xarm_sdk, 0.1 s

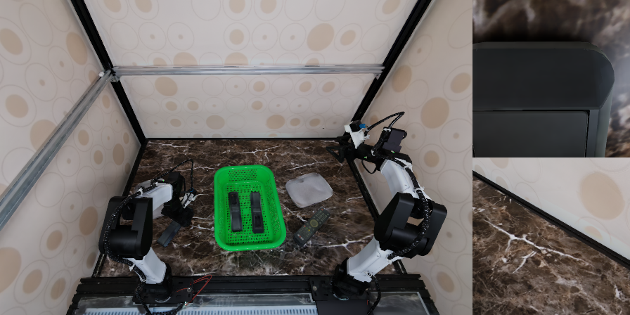R 455 -339 274, 71 62 -34, 66 -75 0, 75. L 260 288 18, 0 -1 -100, -51 -86 1, 76. Camera -129 65 881, 65 -1 -76, -1 -100 1
right.set_servo_cartesian([454.6, -339.0, 273.6, 179.3, -69.8, 42.0])
right.set_gripper_position(687)
left.set_servo_cartesian([259.6, 288.4, 18.4, 179.3, -0.5, -30.6])
left.set_gripper_position(691)

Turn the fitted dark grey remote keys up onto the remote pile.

right.set_servo_cartesian([454.6, -339.0, 273.7, 179.7, -69.8, 41.6])
right.set_gripper_position(682)
left.set_servo_cartesian([263.4, 292.4, 11.4, 180.1, 0.2, -31.0])
left.set_gripper_position(696)
